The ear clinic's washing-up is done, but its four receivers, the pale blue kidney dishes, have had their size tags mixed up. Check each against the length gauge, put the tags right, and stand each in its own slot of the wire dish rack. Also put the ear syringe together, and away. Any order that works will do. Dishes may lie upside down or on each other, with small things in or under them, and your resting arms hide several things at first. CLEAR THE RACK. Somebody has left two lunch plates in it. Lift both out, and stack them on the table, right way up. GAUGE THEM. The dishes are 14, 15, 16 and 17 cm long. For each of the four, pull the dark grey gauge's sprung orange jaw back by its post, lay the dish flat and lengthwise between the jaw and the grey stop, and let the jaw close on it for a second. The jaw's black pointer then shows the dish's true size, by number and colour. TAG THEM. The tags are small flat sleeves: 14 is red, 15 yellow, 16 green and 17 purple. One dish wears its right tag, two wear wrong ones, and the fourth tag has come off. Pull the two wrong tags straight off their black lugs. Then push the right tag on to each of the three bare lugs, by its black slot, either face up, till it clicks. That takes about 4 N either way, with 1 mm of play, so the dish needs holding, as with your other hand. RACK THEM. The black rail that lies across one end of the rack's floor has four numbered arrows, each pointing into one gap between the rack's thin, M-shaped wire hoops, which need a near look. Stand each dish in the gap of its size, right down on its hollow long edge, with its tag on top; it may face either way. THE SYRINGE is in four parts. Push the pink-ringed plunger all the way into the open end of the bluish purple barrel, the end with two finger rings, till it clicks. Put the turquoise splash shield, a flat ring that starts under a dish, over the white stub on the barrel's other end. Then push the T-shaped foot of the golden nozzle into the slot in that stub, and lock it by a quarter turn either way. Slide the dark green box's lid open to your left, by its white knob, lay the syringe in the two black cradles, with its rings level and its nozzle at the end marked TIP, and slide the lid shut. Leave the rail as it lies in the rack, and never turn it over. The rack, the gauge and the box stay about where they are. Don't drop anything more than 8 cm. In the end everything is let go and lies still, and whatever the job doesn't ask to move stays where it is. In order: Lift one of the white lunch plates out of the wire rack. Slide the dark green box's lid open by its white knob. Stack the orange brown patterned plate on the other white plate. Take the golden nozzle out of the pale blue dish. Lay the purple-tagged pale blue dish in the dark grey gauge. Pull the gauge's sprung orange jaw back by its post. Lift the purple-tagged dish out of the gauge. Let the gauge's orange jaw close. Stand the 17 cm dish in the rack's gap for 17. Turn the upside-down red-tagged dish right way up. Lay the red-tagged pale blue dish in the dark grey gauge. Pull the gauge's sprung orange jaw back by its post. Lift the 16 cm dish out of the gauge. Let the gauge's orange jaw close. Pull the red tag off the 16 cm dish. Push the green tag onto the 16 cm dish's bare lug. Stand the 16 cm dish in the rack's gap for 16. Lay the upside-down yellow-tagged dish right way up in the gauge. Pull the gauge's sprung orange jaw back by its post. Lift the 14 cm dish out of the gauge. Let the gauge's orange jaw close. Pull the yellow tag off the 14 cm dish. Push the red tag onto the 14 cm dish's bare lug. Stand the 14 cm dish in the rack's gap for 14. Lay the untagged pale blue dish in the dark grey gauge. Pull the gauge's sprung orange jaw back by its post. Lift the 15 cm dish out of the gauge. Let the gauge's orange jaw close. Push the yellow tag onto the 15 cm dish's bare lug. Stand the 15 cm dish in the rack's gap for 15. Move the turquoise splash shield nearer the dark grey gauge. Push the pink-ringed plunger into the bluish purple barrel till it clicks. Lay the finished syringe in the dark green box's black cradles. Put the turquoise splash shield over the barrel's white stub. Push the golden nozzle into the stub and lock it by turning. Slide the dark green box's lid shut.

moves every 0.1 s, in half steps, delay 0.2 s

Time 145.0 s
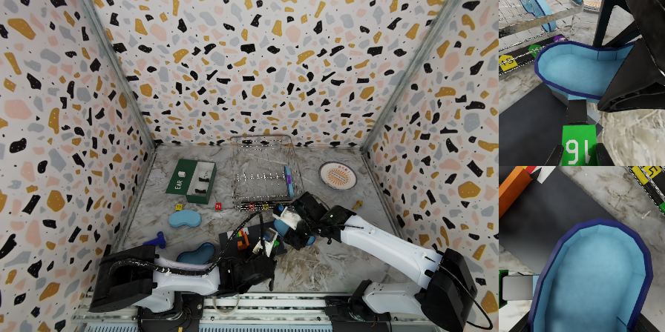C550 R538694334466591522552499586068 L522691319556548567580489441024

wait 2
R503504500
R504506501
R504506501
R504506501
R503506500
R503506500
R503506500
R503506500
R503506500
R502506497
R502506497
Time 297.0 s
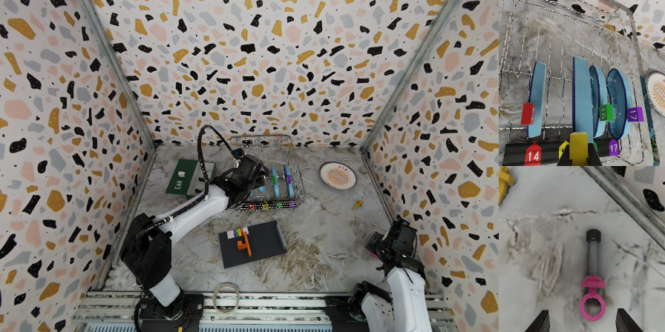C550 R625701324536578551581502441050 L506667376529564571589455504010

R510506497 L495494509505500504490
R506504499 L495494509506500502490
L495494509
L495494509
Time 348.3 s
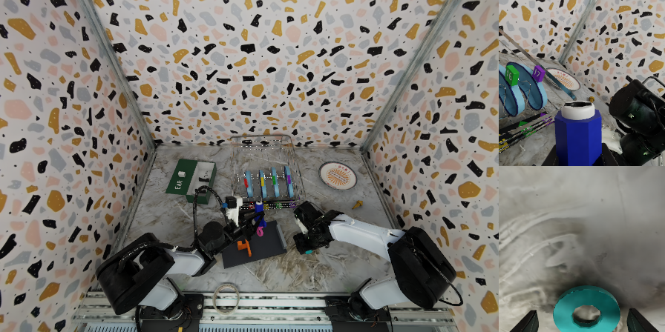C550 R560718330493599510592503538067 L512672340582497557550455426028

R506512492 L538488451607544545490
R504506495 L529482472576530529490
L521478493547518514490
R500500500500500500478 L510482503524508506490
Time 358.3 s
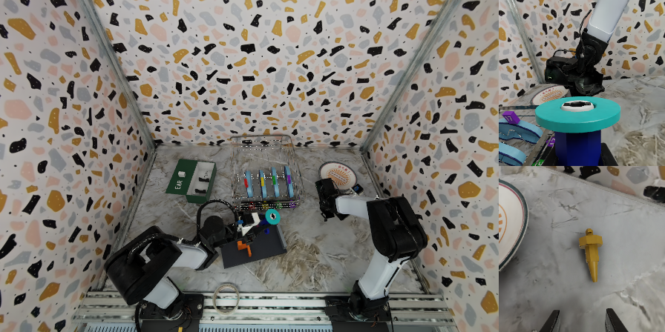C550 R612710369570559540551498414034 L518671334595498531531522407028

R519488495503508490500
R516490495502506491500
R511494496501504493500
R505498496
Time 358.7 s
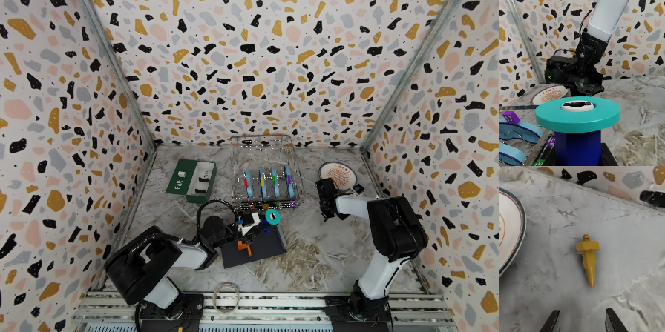C550 R613709369572557540549498413034 L518671334595498531531522407028

hold
hold
hold
hold
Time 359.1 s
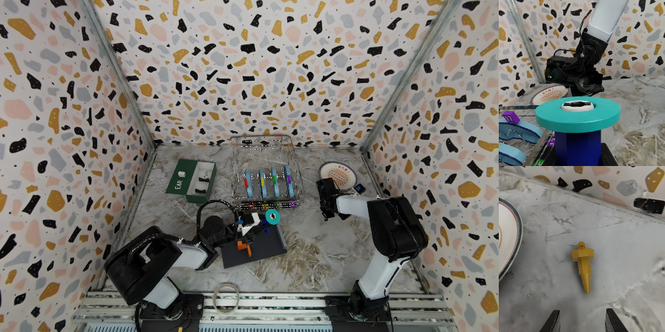C550 R614708368574555539548497412034 L518671334595498531531522407028

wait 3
R507502508500494503500 L500512497501506511490
R515504514502490501500 L499522494502512524490
R535504530502480501500 L497534490503518535490
R548508542502470501500 L496542492502522542490
R545510530500476503500 L496540495501524544490
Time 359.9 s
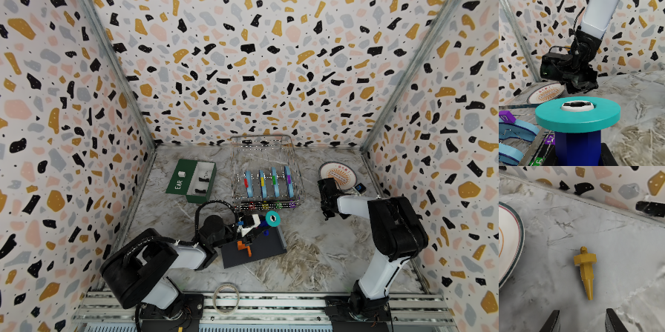C550 R616708369574554540549497413034 L518672332596502528526524407028

R534510519500482503500 L495540494501524544490
R510506513500486503500 L493534489501526541490
R495506509499488504500 L491530488502528537490
R491504508501490506500 L490524487500532533490
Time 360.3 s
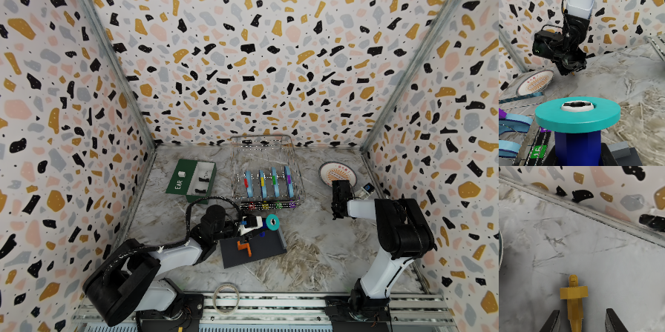C550 R626710371573554542552496415034 L517675332596519519512532406028

R491504505501490506500 L488520486499534530490
R493512509501492506500 L488516483498538526490
R497518510504492505500 L489518479494540524490
R502526514504494505500 L487522477490542520490
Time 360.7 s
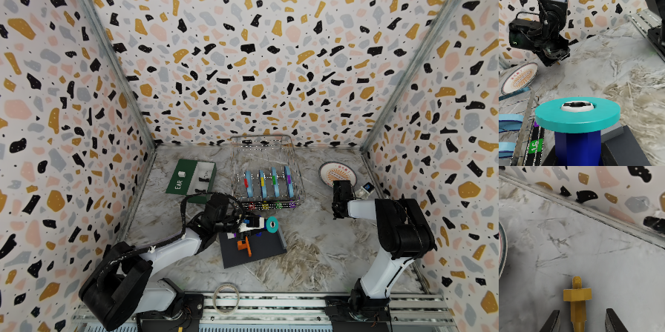C550 R626710372572554544555496416034 L515676332594532508495537407028

R508534516503494502500 L487524475487544517490
R510536510500496503500 L485520473485546509490
R508534506 L485514471483546502490
R503522502 L483510469479546494490
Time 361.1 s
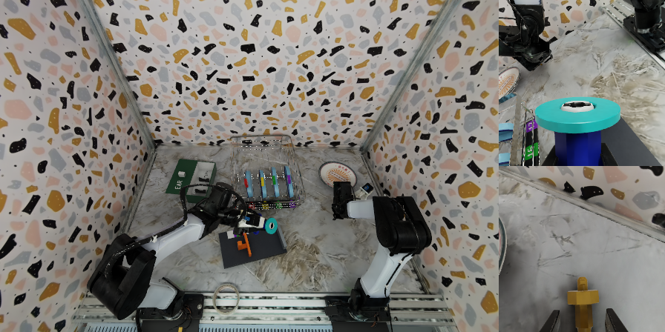C550 R627714374571554545556497417034 L515677332591541493476538411028

R500512503 L483504469477544487490
R498506503 L488504480477536484490
R498504503 L489504491475526486490
R499506502 L491498488476518489490
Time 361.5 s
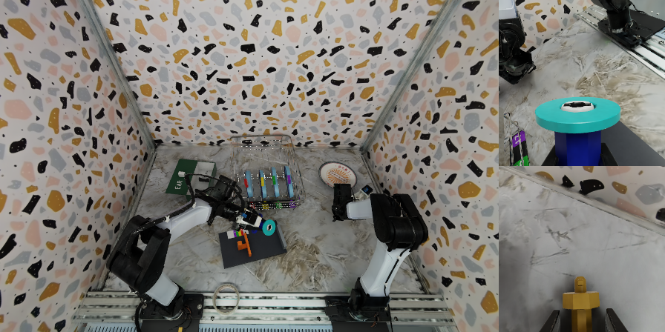C550 R628717374571554546556496417034 L514679332588541476460538416028

R497506500 L494492485477512490490
R498506499 L493486479478508493490
R498504499 L494484482478504493490
R500502500499500502473 L495486486476504494490
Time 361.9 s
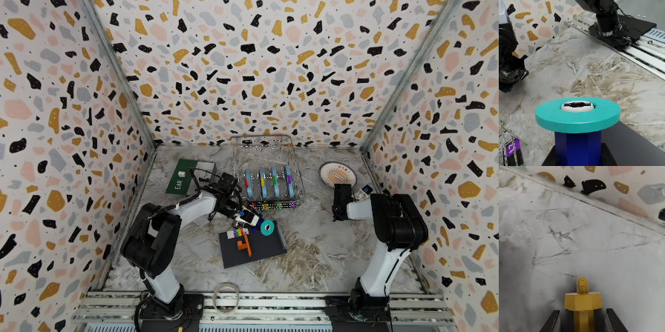C550 R627717374570554546557497418034 L513681333587538469454538420028

R499500502499500502473 L495486486476502494490
R500500503499500502488 L497488488478502496490
R500500500497500500495 L495494486481502498490
R500500500497500500495 L497498490484502501490
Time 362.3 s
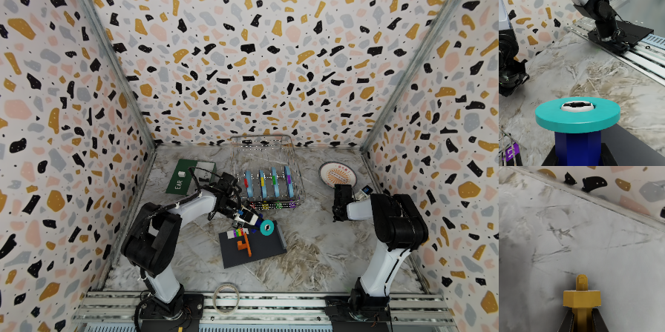C550 R627717374569555547557498418013 L513680333587535467454537419028

R499500502497500500495 L498500493492500501490
R500484497 L498500496
R499468494494500501490
R471444472486488512490
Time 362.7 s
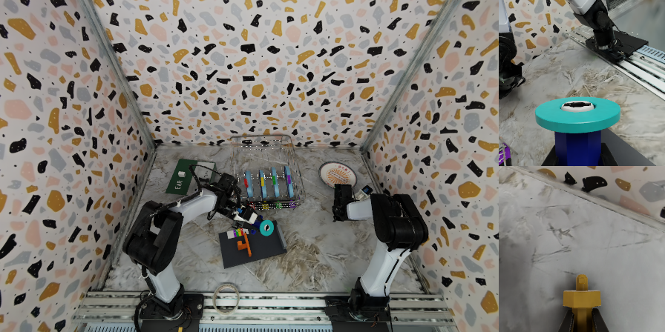C550 R627717374569555546557497418013 L513680331587532464454532417028

R441420452480476522490
R391412425474456543490
R351430399466442557490
R325454379456434567490
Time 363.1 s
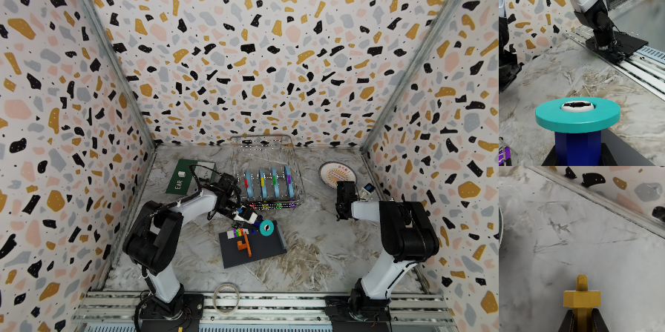C550 R624710370562563546562496422013 L513679331587532464454532417028

R319470364449432569490
R326462365447436568490
R329440375451438566490
R333424383454442566490
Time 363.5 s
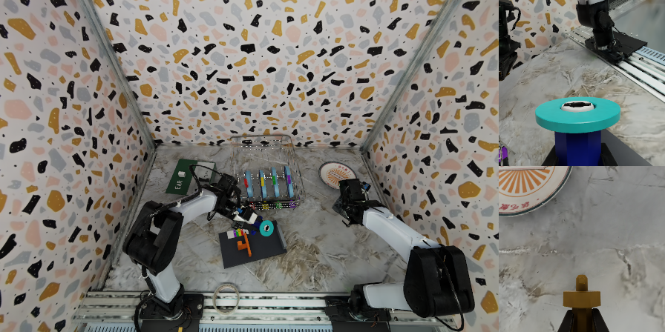C550 R599699357524583550582509444013 L513680331587532463454530417028

R336420382454444563490
R338418382452448562490
R338414382451450560490
R342414384446454559490
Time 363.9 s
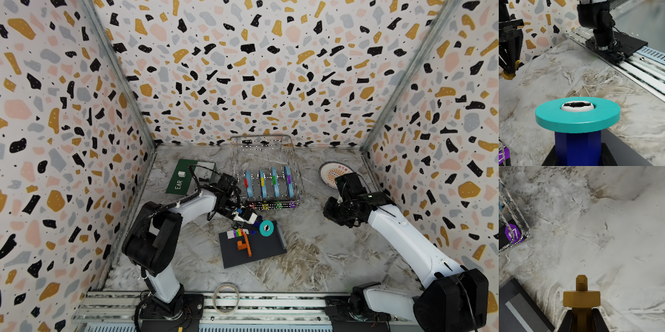C550 R576689345488593536589526463013 L513679331588532464454532417028

R342416387442456559490
R345414387439458556490
R346408388437458555490
R356422408444464550490
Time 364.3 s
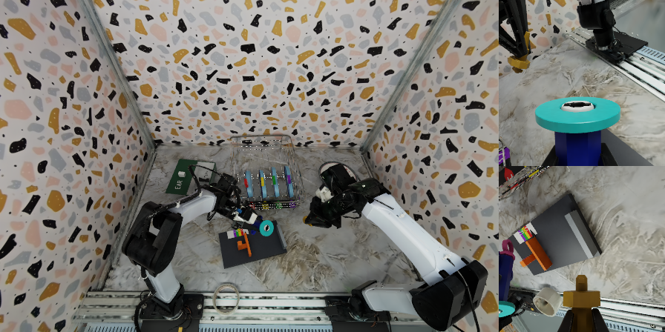C550 R548674329454589505586546479013 L513679331588532464454532417028

R367438427450468545490
R409480467472480526490
R443510501491490511490
R473510512502496507490
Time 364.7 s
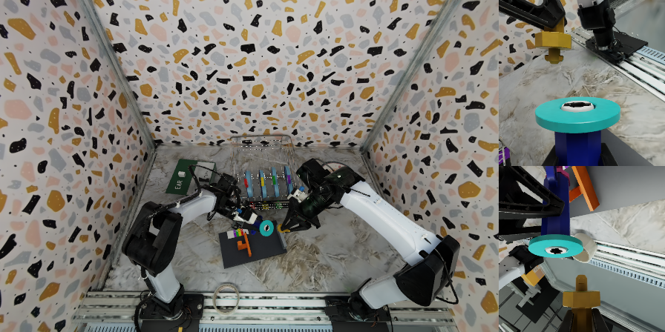C550 R526666318439575475579559482013 L513679331588532464454532417028

R482500506502498507490
R490494500502498507490
R494494495
R493494492
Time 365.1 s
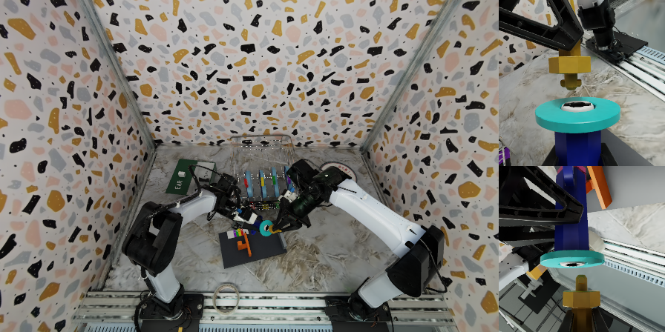C550 R521668319438573472578560483013 L513679331588532464454532417028

R493494492
R496496492
R498496493
R498496493
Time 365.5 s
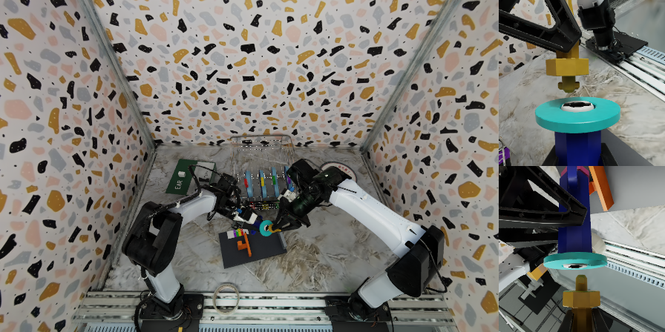C550 R521668320437573473578561483013 L513679331588532464454532417028

R499496494
R501498496
R501498496
hold
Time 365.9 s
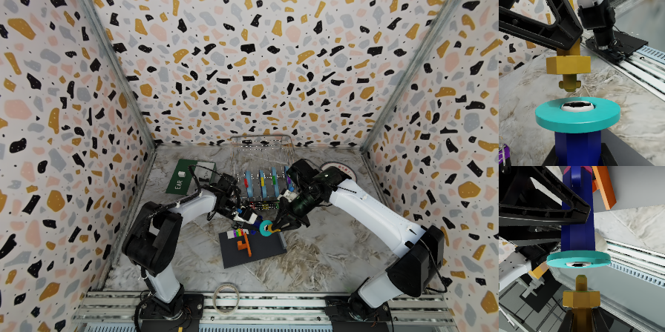C550 R520667320436572472577562483013 L513679331588532464454532417028

hold
hold
hold
hold
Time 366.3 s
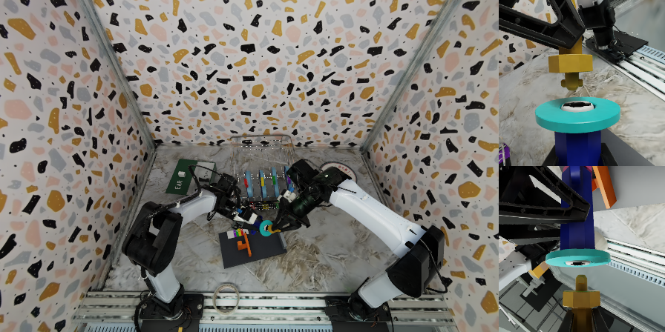C550 R520667319436571472577562483013 L513680331588532464454532417028

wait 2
R496504502504498501490
R490506503508496503490
R490508503508496503490
R490508503506496502490
R494506505
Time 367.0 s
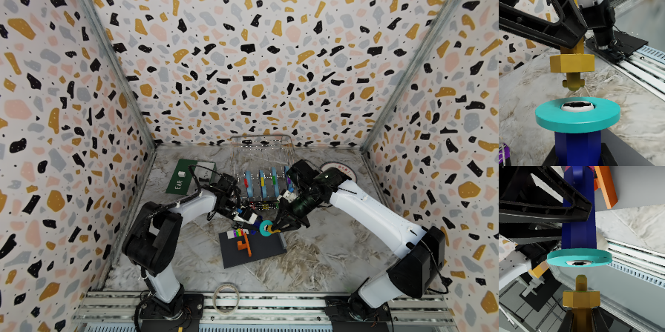C550 R520668319436571472576563484013 L513680331588532464454532417028

R496504505
R499504504
R499504504
R499504504
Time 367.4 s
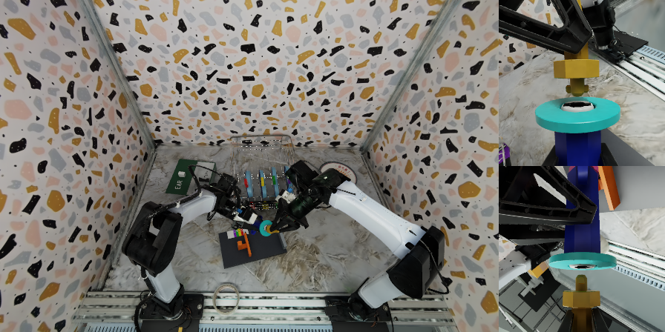C550 R519668319435571472576563485013 L513680331588532464454532417028

R499504504
R499504504
R499504502
R500504503
R500504503
R500504500
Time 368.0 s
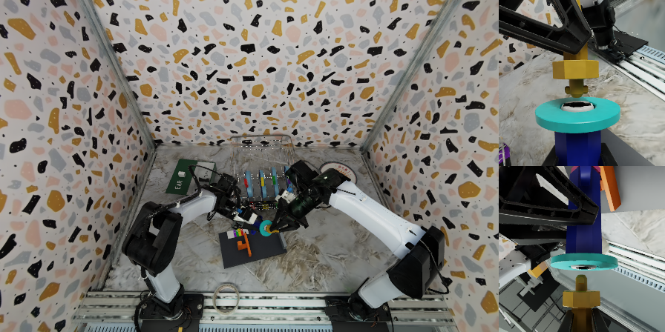C550 R519668319435571473576564486013 L513680331588532464454532417028

R502504501
R502504501
R500504500
R500504500
R502506501
R502506501497502498490
R502506501
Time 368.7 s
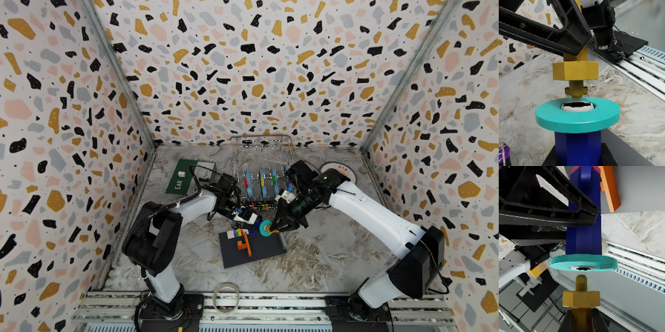C550 R519668319435571473576564487013 L513680331588532464454532417028

hold
R500504503
R500504503
hold
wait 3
